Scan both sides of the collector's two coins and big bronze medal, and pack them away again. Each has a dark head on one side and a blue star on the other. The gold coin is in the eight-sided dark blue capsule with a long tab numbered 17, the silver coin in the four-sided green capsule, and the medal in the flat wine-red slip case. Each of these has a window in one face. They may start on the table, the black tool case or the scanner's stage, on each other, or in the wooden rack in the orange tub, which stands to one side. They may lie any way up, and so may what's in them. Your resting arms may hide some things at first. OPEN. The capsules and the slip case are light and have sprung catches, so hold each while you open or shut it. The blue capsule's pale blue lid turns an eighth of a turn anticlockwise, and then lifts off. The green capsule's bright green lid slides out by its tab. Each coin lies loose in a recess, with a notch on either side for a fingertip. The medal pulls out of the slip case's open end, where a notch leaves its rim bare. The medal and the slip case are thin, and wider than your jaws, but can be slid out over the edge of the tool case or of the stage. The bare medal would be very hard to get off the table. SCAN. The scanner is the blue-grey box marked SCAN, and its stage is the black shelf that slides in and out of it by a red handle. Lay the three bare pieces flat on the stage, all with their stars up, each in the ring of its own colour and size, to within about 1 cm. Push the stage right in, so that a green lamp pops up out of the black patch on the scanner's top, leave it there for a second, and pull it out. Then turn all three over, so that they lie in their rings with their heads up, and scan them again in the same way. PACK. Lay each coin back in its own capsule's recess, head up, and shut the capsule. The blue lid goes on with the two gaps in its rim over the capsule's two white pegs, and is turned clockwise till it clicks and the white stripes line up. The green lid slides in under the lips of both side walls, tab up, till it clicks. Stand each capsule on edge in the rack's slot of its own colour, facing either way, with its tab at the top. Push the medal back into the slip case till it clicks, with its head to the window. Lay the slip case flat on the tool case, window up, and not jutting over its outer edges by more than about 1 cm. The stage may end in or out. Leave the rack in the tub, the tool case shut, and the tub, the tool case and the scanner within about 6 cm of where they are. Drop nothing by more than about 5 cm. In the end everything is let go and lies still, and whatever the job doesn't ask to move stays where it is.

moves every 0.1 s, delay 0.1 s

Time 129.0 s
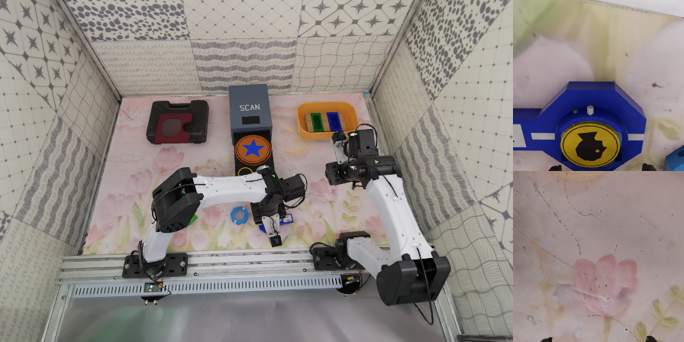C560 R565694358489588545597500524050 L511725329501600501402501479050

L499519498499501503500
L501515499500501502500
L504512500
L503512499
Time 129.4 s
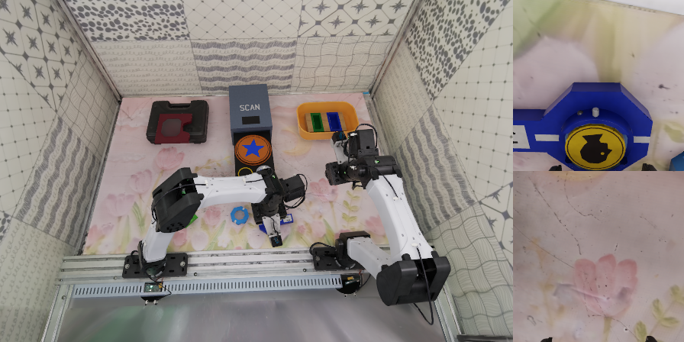C560 R565694358489588545597500524050 L511725329502600501402503479050

L503512499
L501513499
L500514499
L500514499
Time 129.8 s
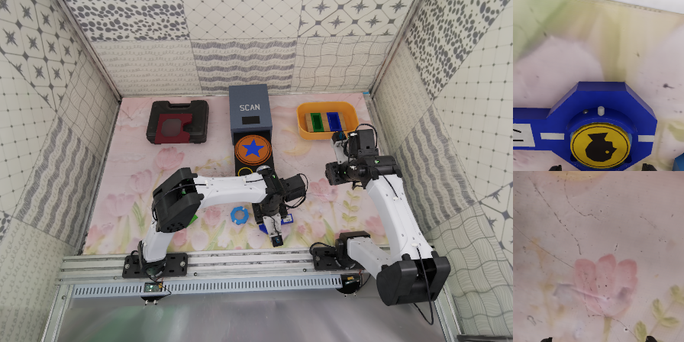C560 R565694358489588545597500524050 L512725330503600501402503480050

L500514499
L500512499
L500506500
hold
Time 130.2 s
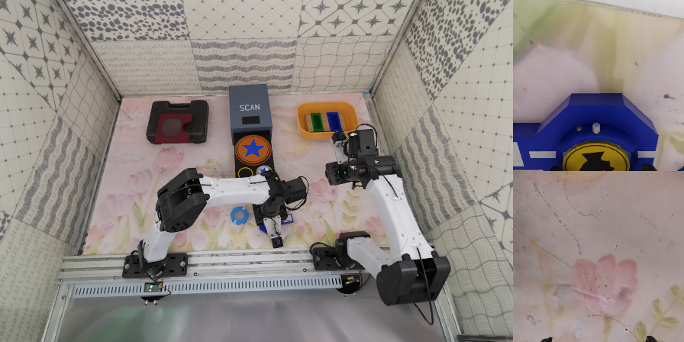C560 R565694358489588545597500524050 L512729329499600500402499480050

L502498502
L501499501
hold
hold
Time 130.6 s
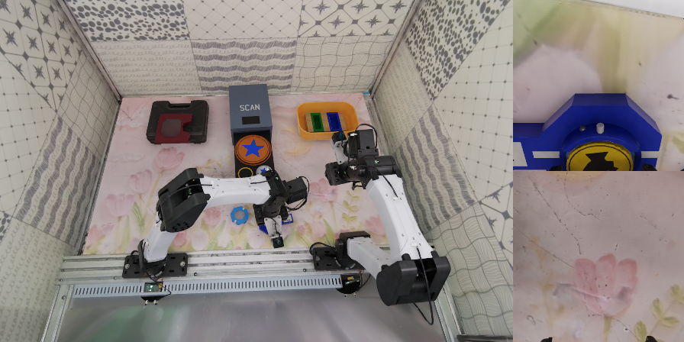C560 R565694358489588545597500524050 L512728329500600501402500480050

hold
L498504500
L496506499
L495508498
L494509498
L496508499
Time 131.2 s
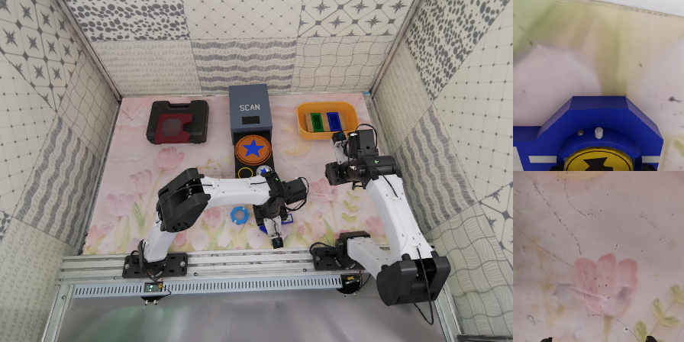C560 R565694358489589545597500524050 L511730329500600501402500480050

L498505499
L497504499
L499502500
L500501500
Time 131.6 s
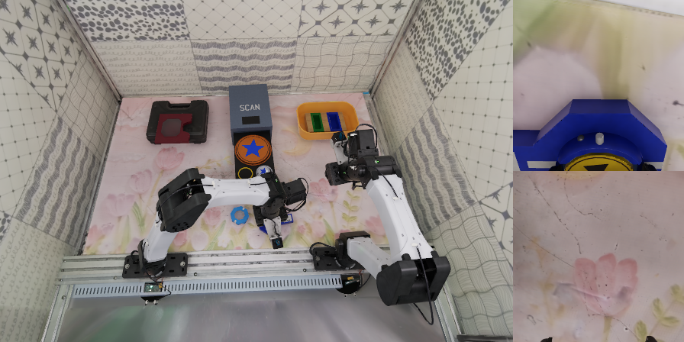C560 R565694358489589545597500524050 L512730329501600501402501480050

L500500500500500500485
L500500500500500500485
L499500500500500500491
L499500500500500500495
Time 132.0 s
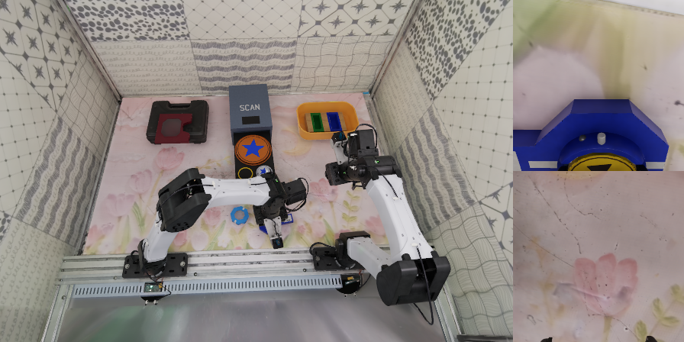C560 R565694358489589545597500524050 L512730329501600501402501480040

L499500500500500500495
L499501500500500500495
L499500500500500500505
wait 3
R489495499501494505500 L498486501
R479490497503489511500 L496471503500499499500
R479490498503489511500 L496471503
R473485497504486514508 L495465505499497491500
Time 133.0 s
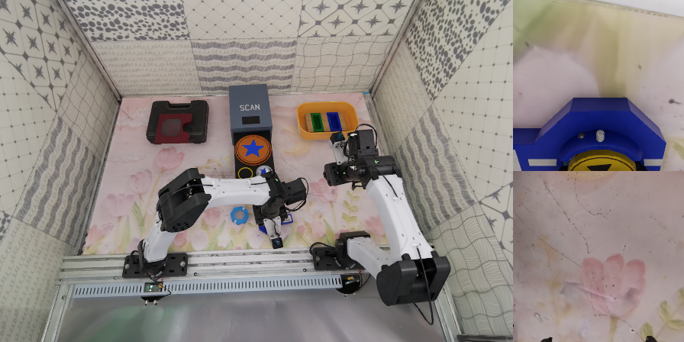C560 R562694357482588544595505530050 L512728329500600501402500480040

R468482497504484516508 L493462506498496483500
R462478496505481519509 L490461508497495477500
R458475496506479521505 L493462509497495473500
R456472496507478523507 L499465508497496470500
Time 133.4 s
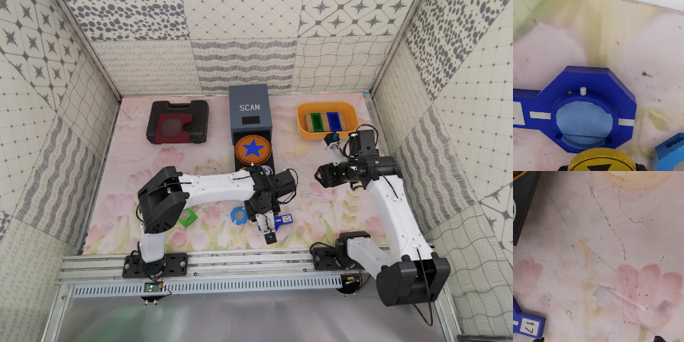C560 R554692355463584540588519543062 L506719331514599501404514474040

R455471496508477523500 L502467507496497470500
R455469497508477524506 L504466507496498469500
R455468499509477524500 L504464508497498468500
R454468498509477524506 L504462508497498467500
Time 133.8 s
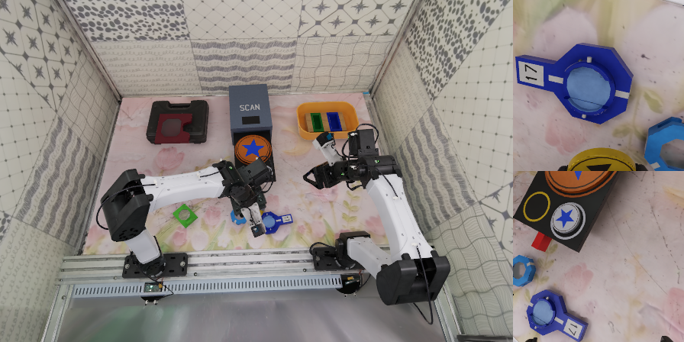C560 R543688353440573533574535558069 L501713333537593500412535468040

R455467498510477524505 L504461508498498467500
R456467497509477525505 L505460508498498467500
R457468496509477525500 L505459508498498467500
R457469495508477525500 L504458507498498467500
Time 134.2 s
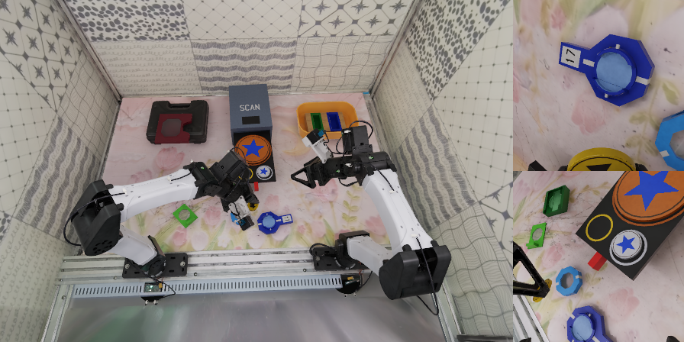C560 R530682353419556520550546573075 L497705336562579501428558462040

R458469494508477525500 L503457508498498467500
R459470493507478525500 L502456507498499466500
R460470493507478525500 L501455507498499466500
R461470492507478525500 L501453507498499466500
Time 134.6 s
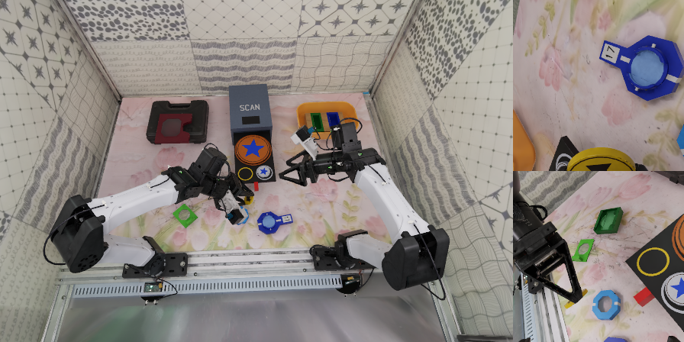C560 R519677351408540506527551582075 L494699339578563504444572458040

R462469493507478525500 L500451506499499466500
R459473493506482522500 L499450507500499466500
R457477493505486518500 L497450506500499467500
R468480495505491513500 L500457504501501474500
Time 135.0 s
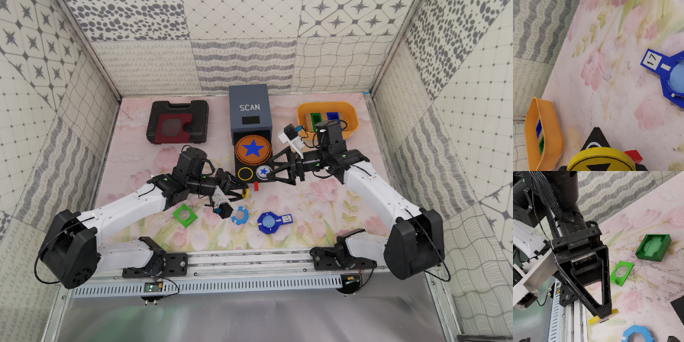C560 R507675349403522490503552585075 L491692341591541508468582452040

R483480500505495509500 L499456504502501473500
R494482502504498507500 L497454505502500472500
R497487501503499505500 L496461503503500477500
R498490500502498503500 L495458503504500477500
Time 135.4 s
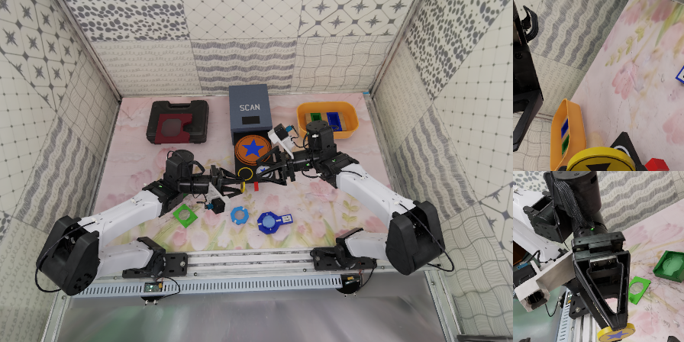C560 R502671348402517487498551586075 L490687343597523511486585449040

R499493499502498503500 L495456503505500477500
R500494498502498502500 L493460503504499478500
R500495499 L495465502504500483500
R500497499 L496467501505500485500
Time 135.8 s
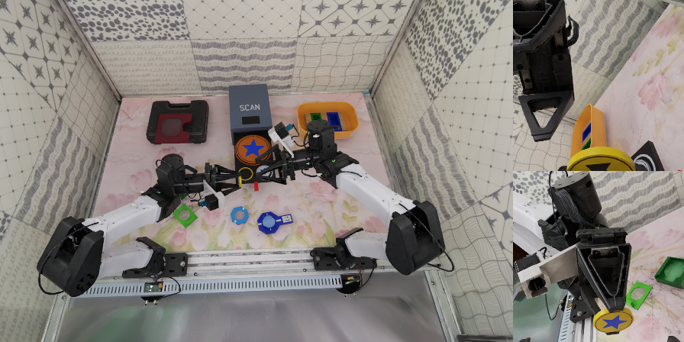C560 R502670348402515486495549587075 L488681344599507513501586449040

L495472502504500486500
L494476502503500487500
L493477502503499487500
L493475502504499487500
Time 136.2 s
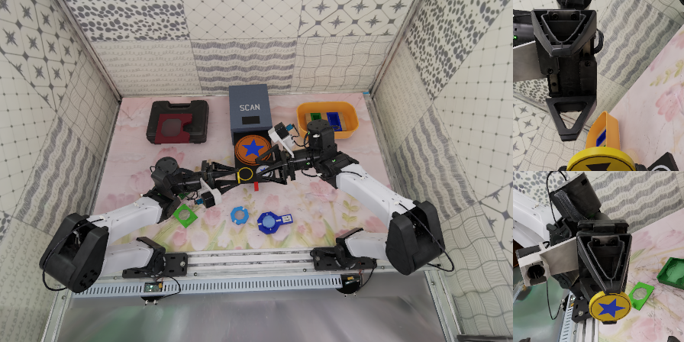C560 R502670348402515486495550587075 L487677345599496514510585449040

L493475501504499487500
L495479501504499490500
L496482500504500492500
L496484499504500494500
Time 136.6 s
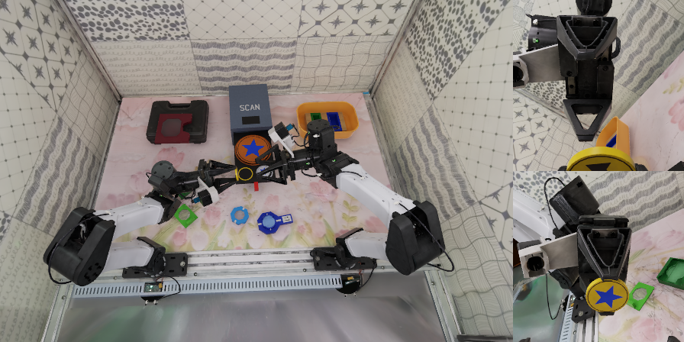C560 R502670348402515486495549587075 L487674346598490515516585450040

L497487500504500496500
L497489500503499497500
L497490500503499497500
L497491500503499497500
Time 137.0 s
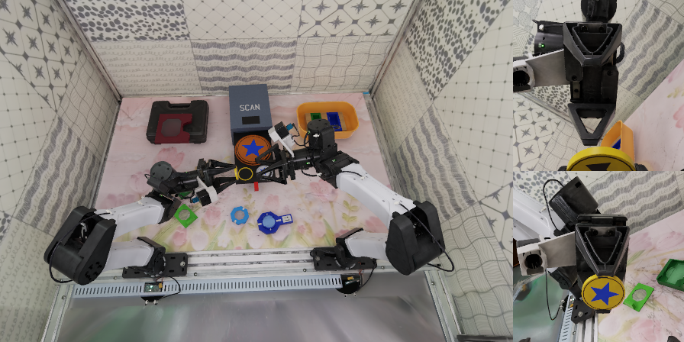C560 R502670348402515486495549587075 L486673345598488514517585450040

L498492500503499498500
L499495499
L499497499
hold
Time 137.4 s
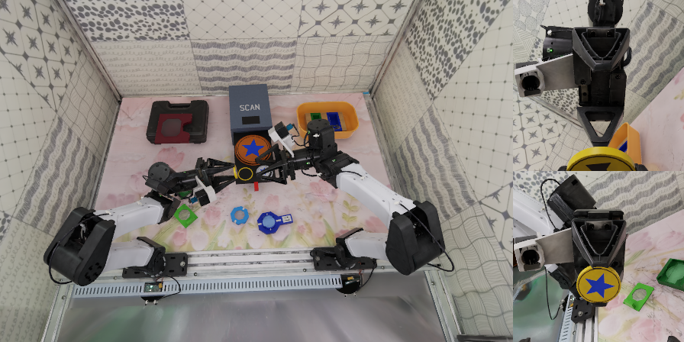C560 R502670348402515486495549587075 L486671345598486514519586453040

hold
L500502501
L501502501
L500502501
L500502501
L500502501
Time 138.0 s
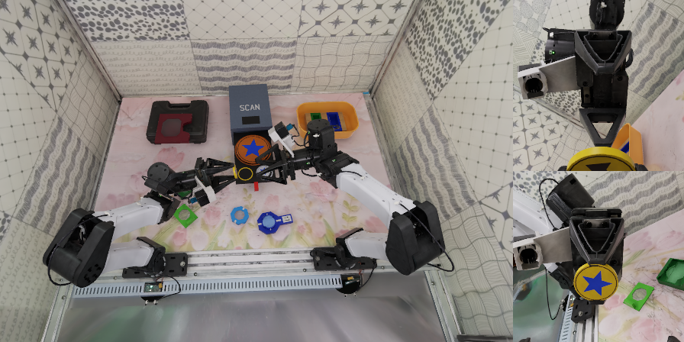C560 R502670348402515486495549587075 L486671345598486514519586453040

hold
hold
hold
R486501498
R474501497
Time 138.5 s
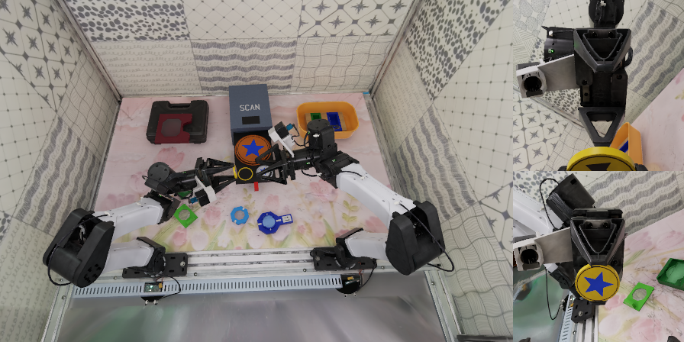C560 R502670348402515486495549587075 L486671345598486514519586453040

R475501498
R475498502500502501500
R478493506501504502500
R477491506502503503500
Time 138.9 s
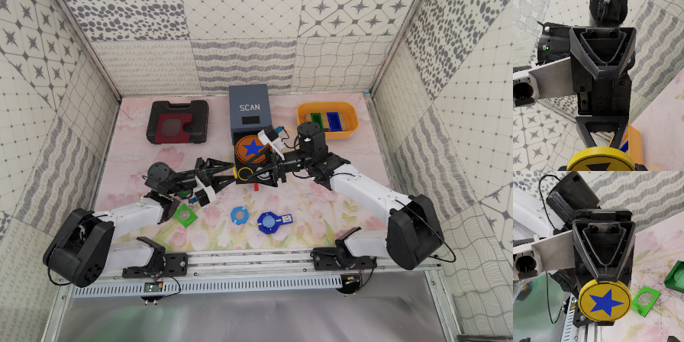C560 R493670346402515484493549587075 L486671345598486514519586453040

R479493504502503503500
R482496505501503502500
R484498504501503501500
R486498504
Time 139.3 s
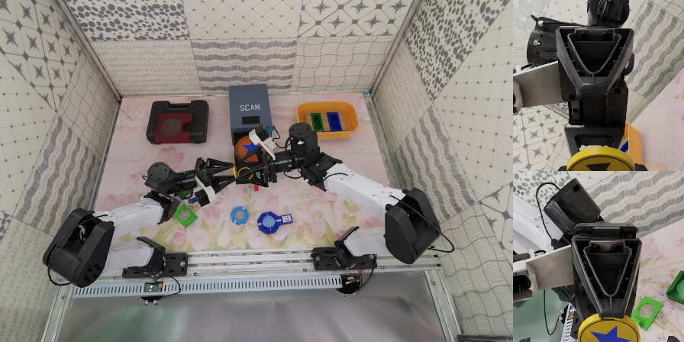C560 R488669346402515485494548588075 L486671345598486514519586453040

R489498504
R493499503
R496499503
R497502502499501501500
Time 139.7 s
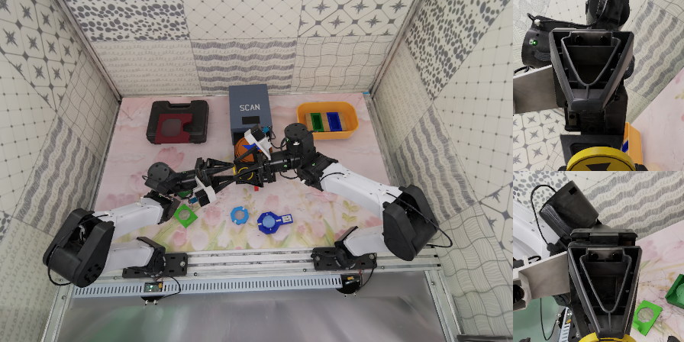C560 R486669346402515486495547588075 L486671345598486514519586453040

R498505501
R499508500498500500500
R499510500
R499510499
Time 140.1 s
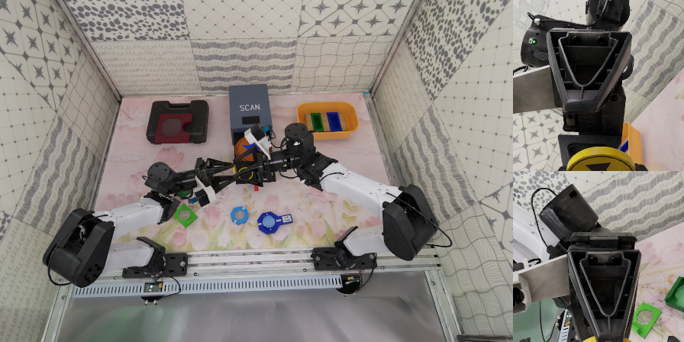C560 R486669346402514486495547588075 L486671345598486514519586453040

R499510499
R499509499
R499509499
R499509499
R500508499
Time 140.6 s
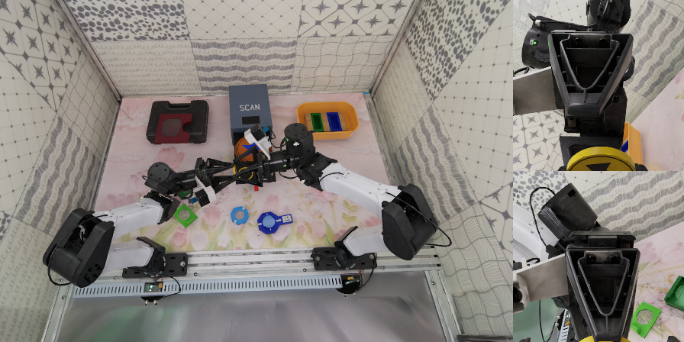C560 R486670346402514486495548588075 L486671345598486514519586453040

R500505499
hold
hold
R499500499500500500460
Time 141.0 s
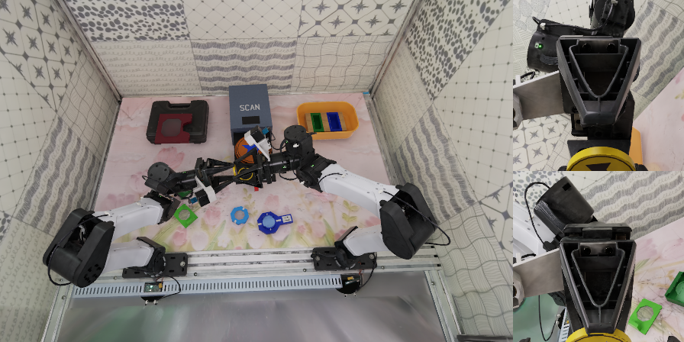C560 R486671346402514486495549587075 L486671345598486514519586453040

R500500499500500499460
R500501500499500499477
R500500499499500500495
R500500499499500500495
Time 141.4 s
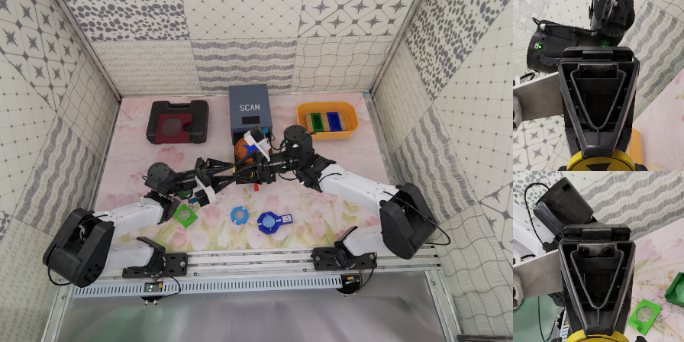C560 R486671346402514487495549587039 L486671345598486514519586453040

R500500499500500500495
R500500499500500500505
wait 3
L500500501500500500517
L500500501500500500517
L500500500500500500511
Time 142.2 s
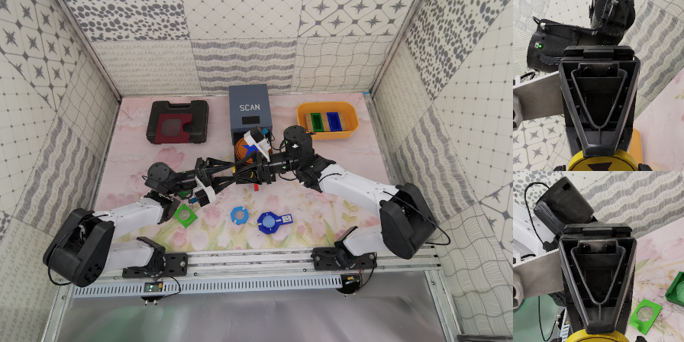C560 R486672345402515486495549587039 L486671346598487515519586452055

R501498502
R501498502
R501498502
R501498502 L490500498
R501498502 L479502496
R502505506500502493500 L470504494
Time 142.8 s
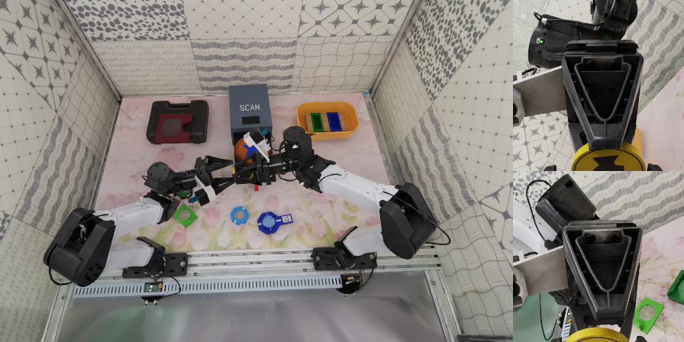C560 R486672345402515486495550587039 L483672347598487517520586453056

R503512511499504485500 L468503489500504500500
R503517513500504479500 L474503489495500500500
R503521515500505476500 L479504491489496500500
R505532514498505472500 L483505493484491501500
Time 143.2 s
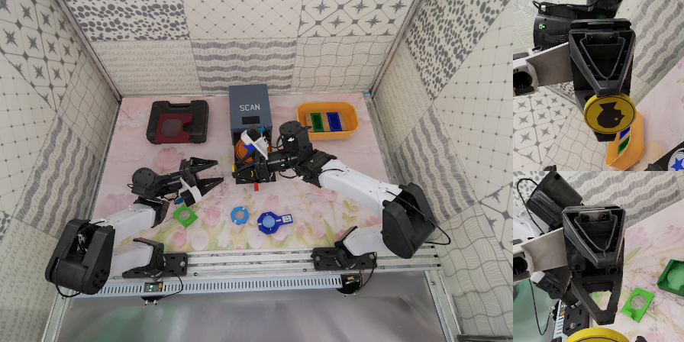C560 R486672348405528489504548587039 L473672345597486522523585453056

R507538513497505470500 L483510500478488502500
R508537513497505470500 L483517507473485502500
R509535511497504471500 L482524511469483503500
R509533509498504471500 L482528513468482503500
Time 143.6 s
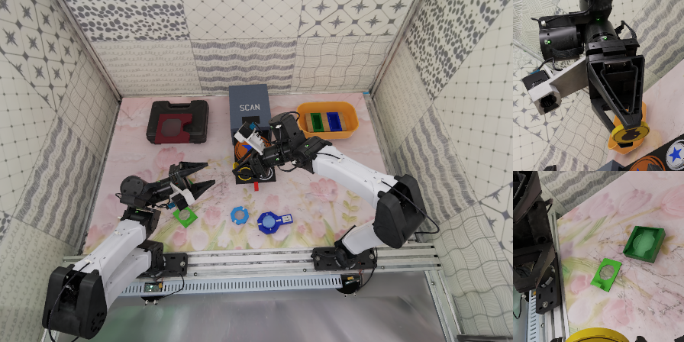C560 R487681354415552495523546586039 L467670343593488536531580448056

R509532509498504471500 L481529513468482503500
R509531509498504471500 L480526512469481502500
R509530510498504471500 L479520510471481502500
R510529510497504471500 L479515509473482502500
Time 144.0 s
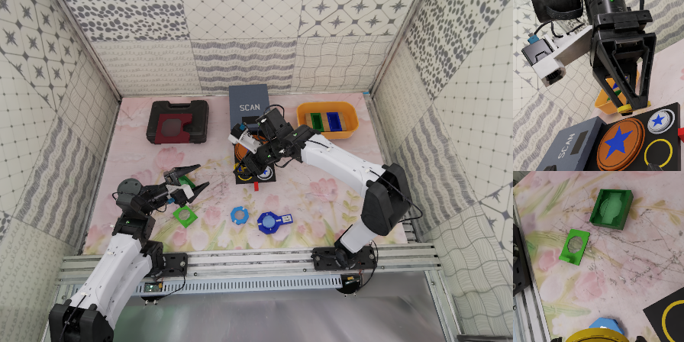C560 R488688358431573498539539584039 L462676346584501554541565436056

R511529510497504471500 L479514508473482502500
R512529509497504471500 L479515507474482501500
R513529508497504471500 L479514504475481501500
R514528507497504471500 L478513504476481501500
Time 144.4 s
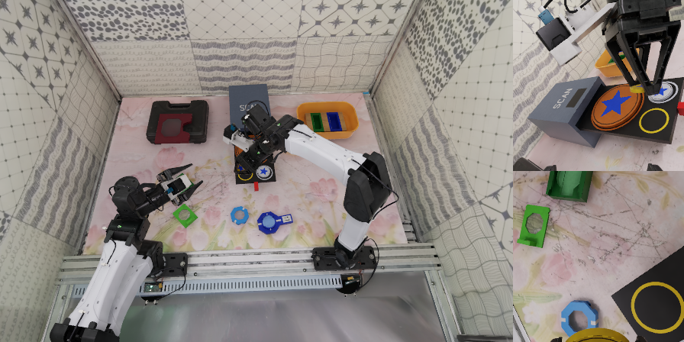C560 R489695362452588500551527582039 L455680349573516567553549431056

R514527508497505471500 L478511503476481501500
R515527508497506470500 L478510503477481501500
R515527507496506470500 L478510502478481501500
R516527505496506470500 L478511503477482501500
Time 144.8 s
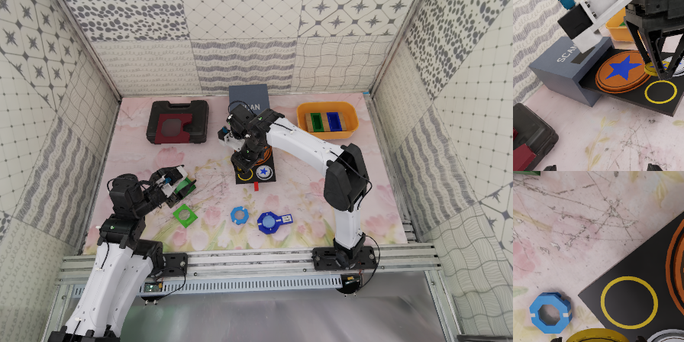C560 R489702368478598502560511579039 L448683350557533575567534434056

R517527504496506471500 L478511502477482501500
R517530500496504478500 L479510502478482501500
R516533498496503484500 L478509502479481501500
R515524495497502490500 L478508501479481501500
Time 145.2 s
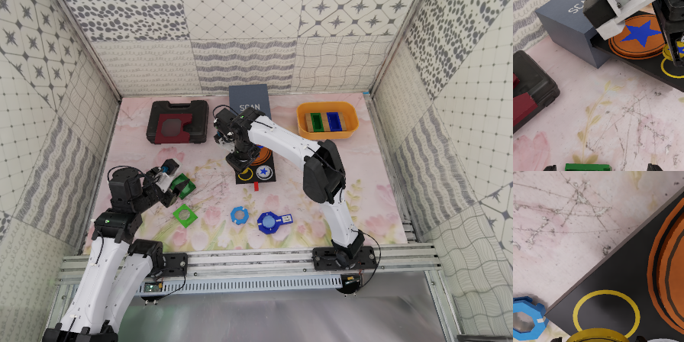C560 R490708370494600502564502577039 L442686352544549575577522440056

R511517495497501493500 L478507501479481500500
R507512497498501495500 L478507501480481500500
R505508498498501496500 L478507501480481501500
R505508498498501496500 L478507501480481501500
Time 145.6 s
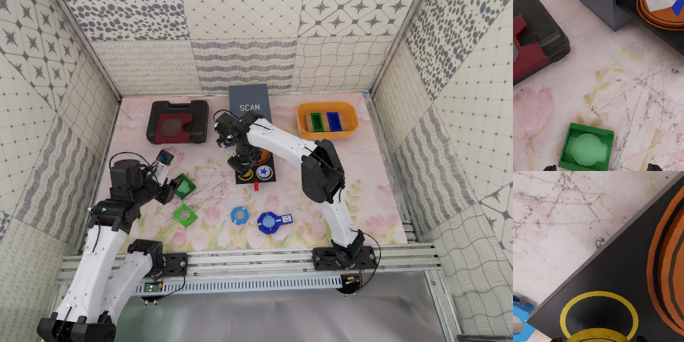C560 R492711369497600502564501576039 L436689353530565570587512452056

R506508497498500495500 L478505501480481501500
R506507497498500496500 L479505500482482500500
R505506496498500496500 L482503499484484500500
R504504496498500497500 L486502498487487500500
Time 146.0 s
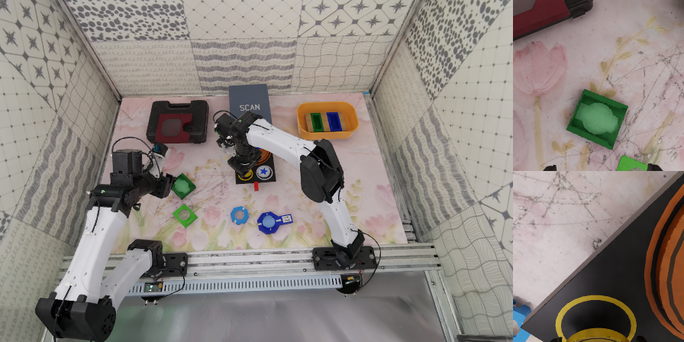C560 R492712369499600501565500576039 L429692354516579559595504469056

R503502497 L491499497492491500500
R501501498 L493498498493492500500
L493498498493492500500
L492497500493492500500
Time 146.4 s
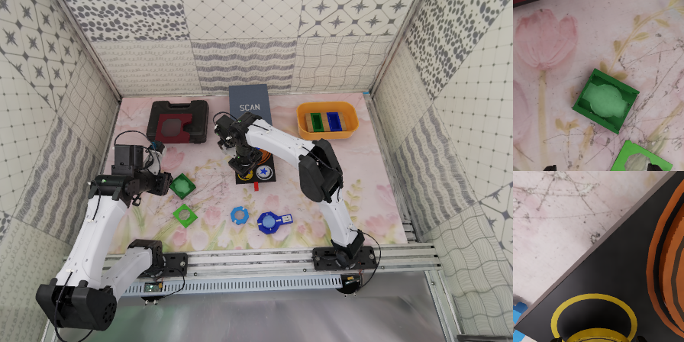C560 R493713369501600500565499576039 L427694353512584553597502475056

R498498500 L491497501493491500500
R498499500 L492498500493493500500
R498499501 L495497499496495499500
R498499501 L498495499498497499500
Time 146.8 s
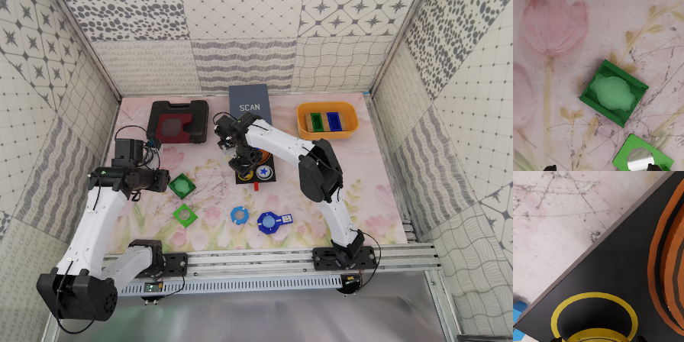C560 R493713368501600500565499576039 L425695354508588546598501482056

R499499501 L500494498
R498499501 L501493499
R499499501 L501493499
R499499501 L501494500
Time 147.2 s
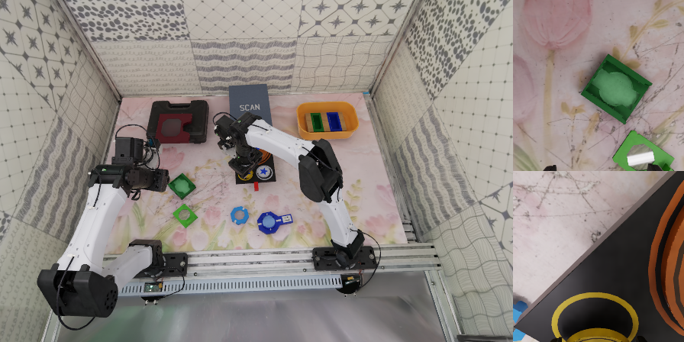C560 R493713368501600500565499576039 L424695354507589546599500483056

R499499501 L501496499
L501498499
hold
hold
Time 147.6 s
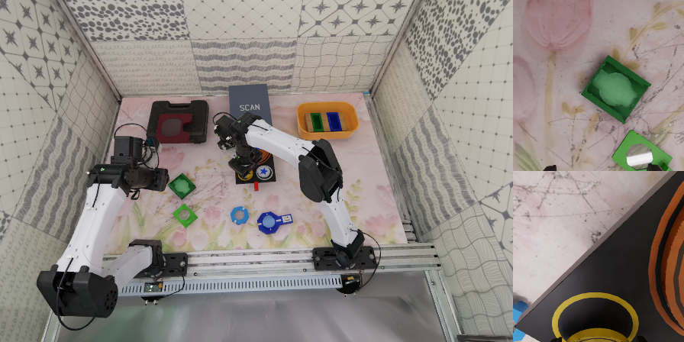C560 R493713368501600500565499576039 L424694354507589546599500484056

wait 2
R498502500
R497504500
R496506500
R495509500
R496507501
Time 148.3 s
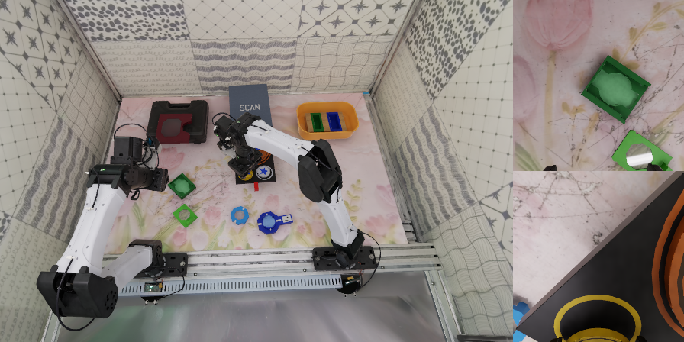C560 R493714368501600500564499576039 L424694354507588546599500484056

R497505501
R498503501
R499502500
R499502500
